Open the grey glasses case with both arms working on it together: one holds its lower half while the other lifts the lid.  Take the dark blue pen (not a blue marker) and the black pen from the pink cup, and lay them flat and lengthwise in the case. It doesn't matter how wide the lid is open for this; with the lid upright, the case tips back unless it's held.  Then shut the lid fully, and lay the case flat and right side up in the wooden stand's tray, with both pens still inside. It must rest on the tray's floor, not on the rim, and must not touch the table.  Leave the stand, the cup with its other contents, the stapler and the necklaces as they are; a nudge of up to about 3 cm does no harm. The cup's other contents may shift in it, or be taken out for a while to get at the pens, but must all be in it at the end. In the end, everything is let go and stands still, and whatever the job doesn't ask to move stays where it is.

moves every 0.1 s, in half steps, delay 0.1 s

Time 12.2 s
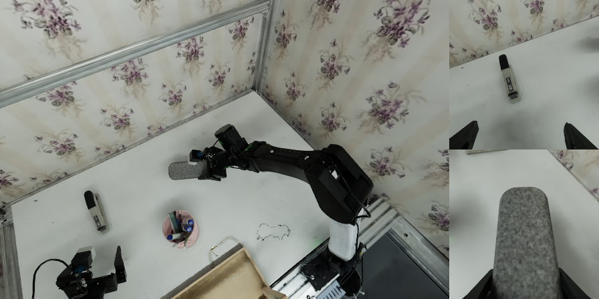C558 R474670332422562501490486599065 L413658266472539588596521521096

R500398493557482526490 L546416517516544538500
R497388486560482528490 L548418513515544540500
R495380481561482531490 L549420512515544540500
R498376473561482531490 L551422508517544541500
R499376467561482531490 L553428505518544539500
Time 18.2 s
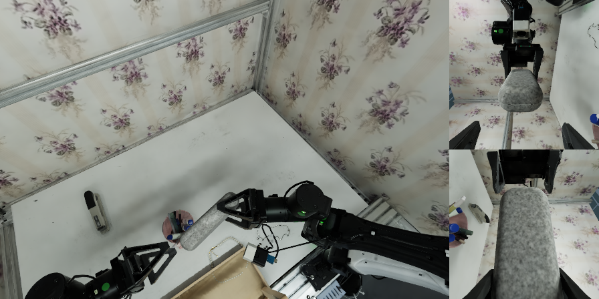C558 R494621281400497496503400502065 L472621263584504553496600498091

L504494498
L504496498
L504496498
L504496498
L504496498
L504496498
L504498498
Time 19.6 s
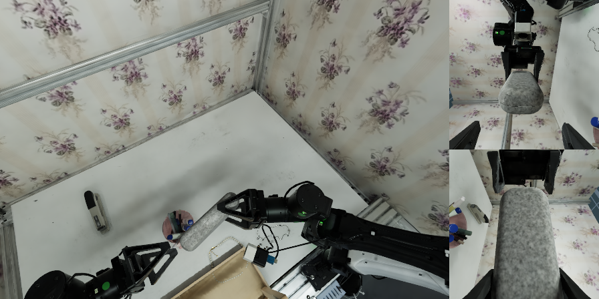C558 R494621281400497496503400501065 L473620263586504551497600497091

L529504530501502506500
L530502535501498506500
L524506534501496506500
L517506529501494506500
L506502525502492504500
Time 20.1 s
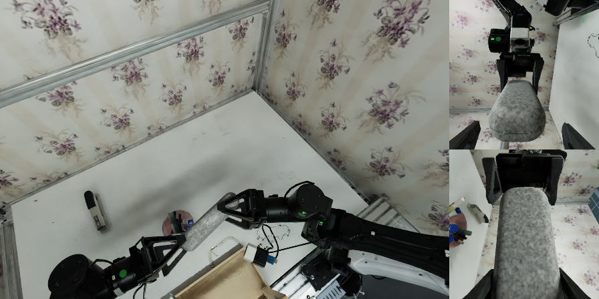C558 R494621281400497496503400501065 L480621266588506547495600496091

L504500524504492505500
L505500522502492504500
L508498521503494502500
L508498521503494502500
L503498518503494502500
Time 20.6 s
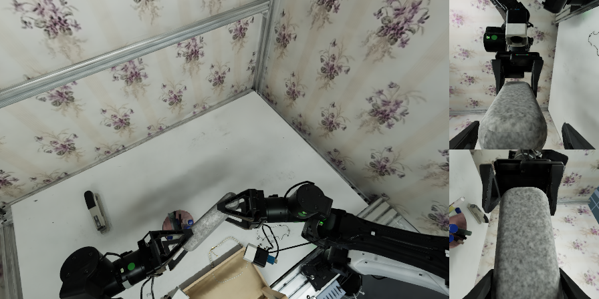C558 R494621281400497496503400501065 L483622269588508547494600496091

L501496517502492501500
L501496517502492501500
L500496514502494501500
L497496512502494501500
L495496511502494501500
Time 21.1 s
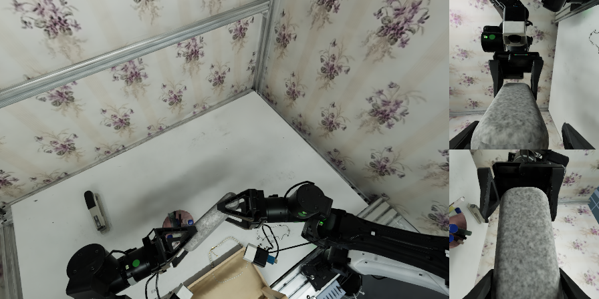C558 R494621281400497496503400501065 L485622270588508547493600496091

L494496510502494501500
L495496509502494501500
L495498509502494501500
L495498509
L495498509
L495498509
L495498509
L495498509
L496498507
L497498505
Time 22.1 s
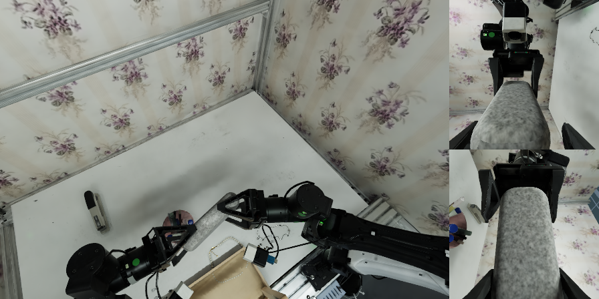C558 R494621281400497496503400501065 L484622271587508548493600496091

L498498503
hold
hold
hold
L500500500499500497460
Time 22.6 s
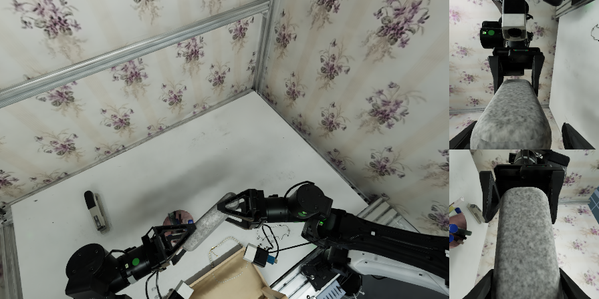C558 R494621281400497496503400501065 L484622272587508549492600497091

L500500500498500499460
L500502500498500499460
R500492500 L498504499498500499460
R499492502 L498504499498500499460
R500492500 L498504499497500498460
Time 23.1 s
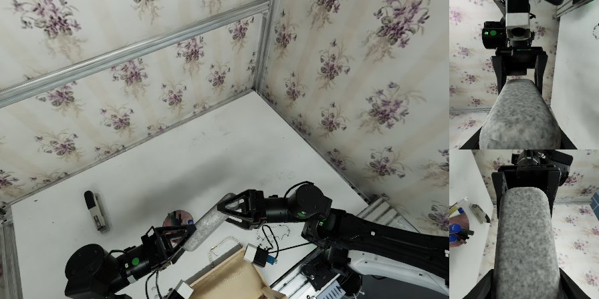C558 R494622281400498496502400502065 L484621272587508549492600498065

R499492502 L498504499
R499492502 L498504499
R499492502 L498504499
R499492502 L498504499
R499492502499500502529 L501504498
R499492502499500502529 L501504498
R499496502500500500519 L501504498
hold
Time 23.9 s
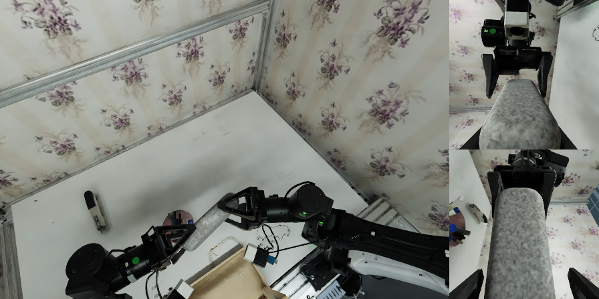C558 R494620281400496496504400500092 L484622272587508549494600495065

R499506502
R499506502
R502508501498498496500
R504510500499496494500 L500500496
R510512499499492494500 L500502496
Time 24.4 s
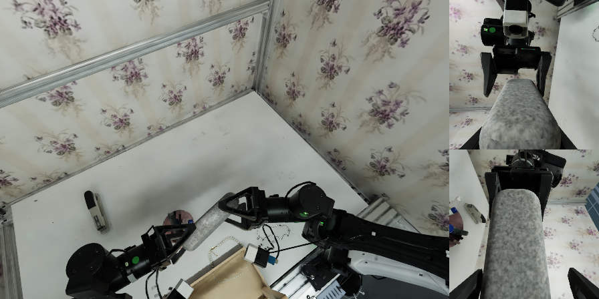C558 R494619280400495495505400500092 L484622272587508549494600495065

R515514498499488494500 L500502496
R517518496500488493500 L500502496
R515522495498488492500 L500502496
R514522492498488492500 L500504496
R510524495498492492500 L500504496
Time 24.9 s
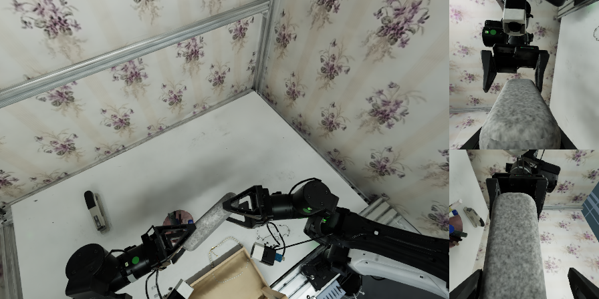C558 R497618280401494489506400499093 L484621272587507549494600496065

R507524497497494493500 L502504497
R504524498495496492500 L501504498
R503522499495498492500 L499504497
R502522501495500492500
R502522501495500492500 L499504497
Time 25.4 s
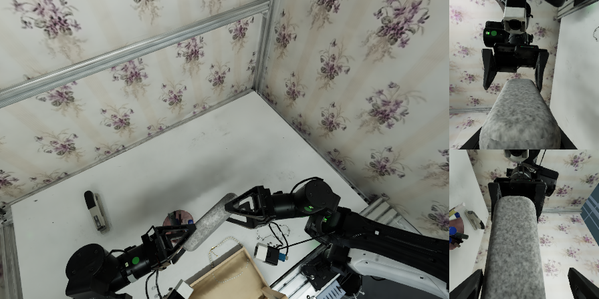C558 R498618279401494487507400498093 L484622272587507549494600497065

R502522501495500492500 L501504498
R502522501495500492500 L501504498
R501522503495500492500
R501520503495500492500
R501518503495500492500
R500518504495500492500
R500518504495500492500
R500518504497500493500
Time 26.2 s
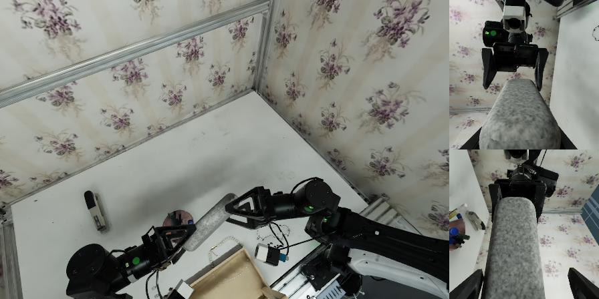C558 R498619279401494486506400498093 L484622272587507549493600497065

R498518503497502493500
R498518503497502493500
R498518503497502493500
R498516503497500493500
R498516503497500493500
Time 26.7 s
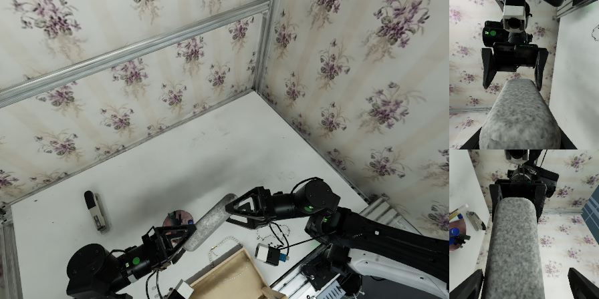C558 R498619279401494486506400499093 L484622272587508549493600496065

R498516503497500493500
R498516503497502493500
R498516503497502493500
R498514503497502493500
R499514502 L501496498
R499512502 L501496498
R499512502 L501494498
R499512502 L500494500
R499512502 L500496500
R500514504495500492500 L500496500
R500518504494502491500 L501494498
R499520506490502489500 L500494500
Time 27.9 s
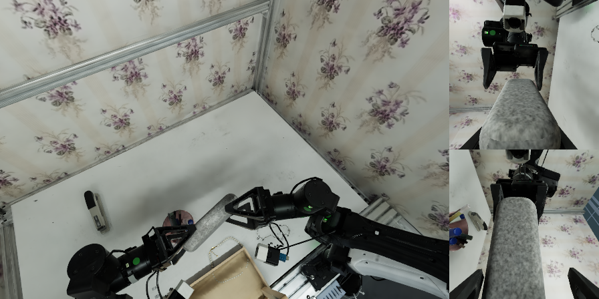C558 R498620279401496486505400499093 L484623272587508549493600495065

R500520507488502488500 L500496500
R500518504490502489500 L500494500
R500512504491502492500 L501494498
R500508504493502493500 L501494498
R500508504493502496500 L501494498
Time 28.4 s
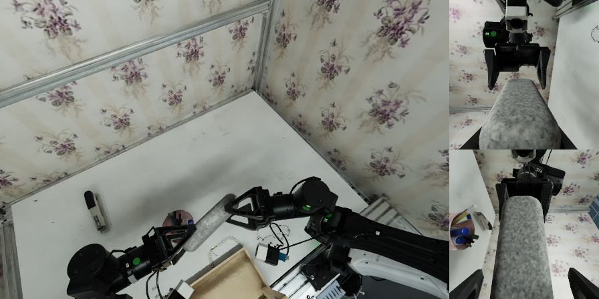C558 R498622279401498486501400502093 L484623272587508549494600495065

R498506503493502496500 L501494498
R498506503495502497500 L501494498
R498506503495502497500 L500496500
R498506503495502497500
R498504503495502497500
R498506503496502495500
R498506503
R498506503
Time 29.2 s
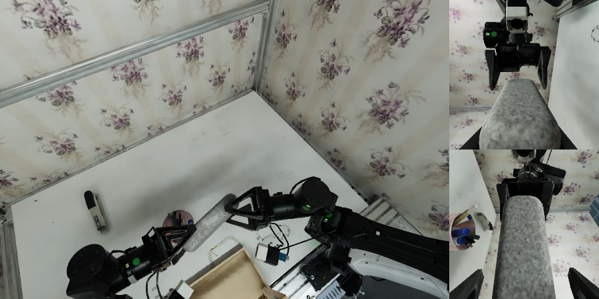C558 R498622279401499486501400503093 L484622272587508549493600495065

R498504503
R498504503
R498502503
R498500503
R500498504
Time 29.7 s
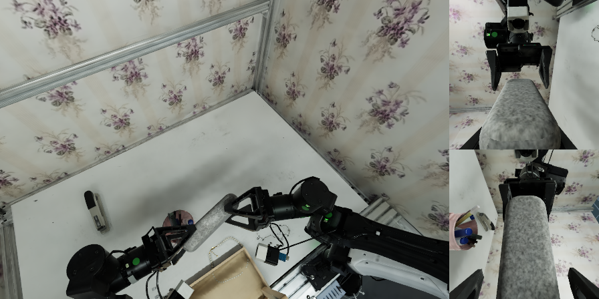C558 R498623279401500486500400504093 L484622272587508549493600496065

R500498504
R498498503
R498496503
R498496503
R498496503
R498496503
R498496503
R498496503
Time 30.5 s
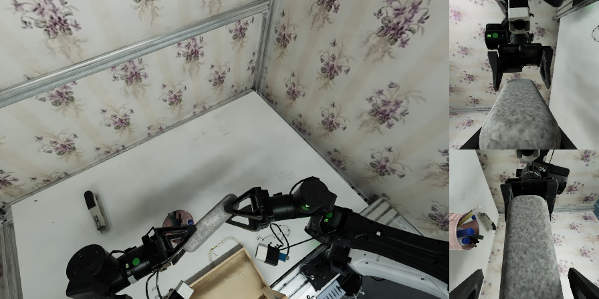C558 R498623279401501487499400504093 L484622272587508549493600496065

R498494503
R500494504499502502495
R500494504499500502495
R498494503499500502492
R498494503499500502492
R498494503499500502492
R498494503499500502492
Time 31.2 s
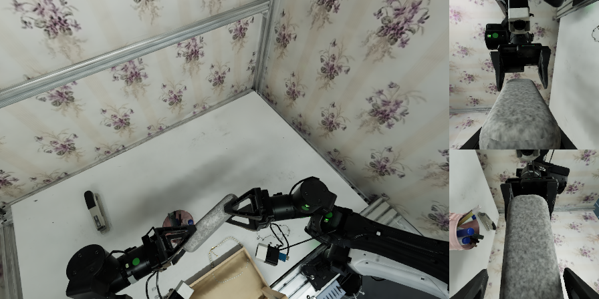C558 R498623279401501487499400504081 L484622272587508549493600496065

R498494503499500502492
R498494503499500502492
R498494503501500503492
R498498503500500500492
R499500502500500500492
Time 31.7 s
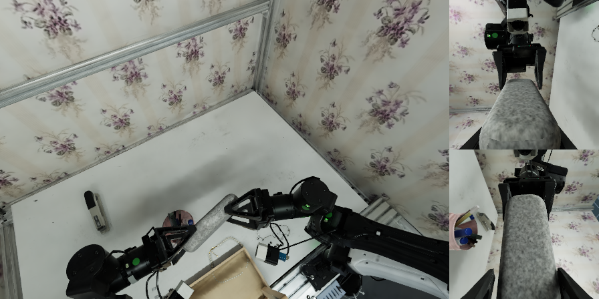C558 R498623279401500487500400504066 L484622272587508549493600496065

R499502502498500499492
R499502502498500499495
R499502502498500499495
R500502500498500496506
R500502500494500494500
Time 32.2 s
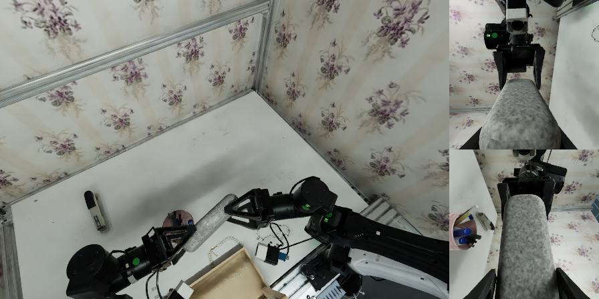C558 R498622279401500487500400504064 L484622272587508549493600496065

R502502497485500486500
R506502494478500479500
R510500492470500469500
R512502488463500465500
R513502487459500460500
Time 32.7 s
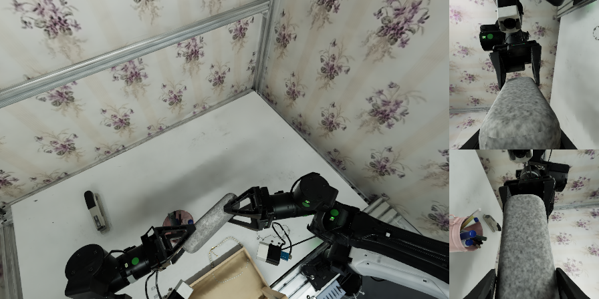C558 R499621279401507486491401513064 L484621272587507549493600497065

R513504487457500459500 L501506498
R514502485455500458500 L501506498
R514502485455500458500 L501506498
R515502488455500458500 L501506498
R515500488455500458500 L501506498
